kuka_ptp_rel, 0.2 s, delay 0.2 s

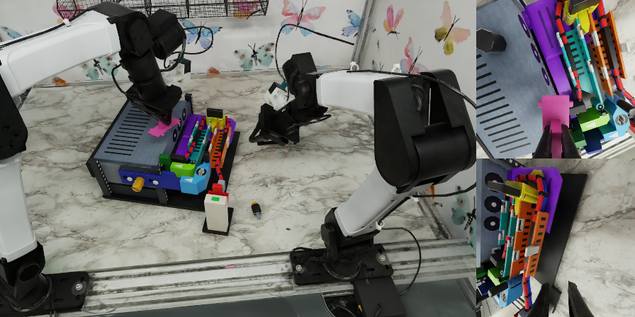R joints 11 76 47 -34 -29 21, 280 -167 129, 30 56 -77, 4 -82 -58, 21. L joints -42 108 104 -74 -2 -7, 299 40 194, 18 -11 -98, -58 -81 -2, 10. Camera -307 -70 685, 69 -6 -72, -10 -100 -1

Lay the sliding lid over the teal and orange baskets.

R: PTP_REL {A1 -0.16, A2 0.08, A3 0.23, A4 -0.33, A5 -0.09, A6 0.02}
R: GRIP(21.0)
L: PTP_REL {A1 -0.90, A2 2.59, A3 1.35, A4 1.60, A5 -1.21, A6 -3.71}
L: GRIP(0.0)
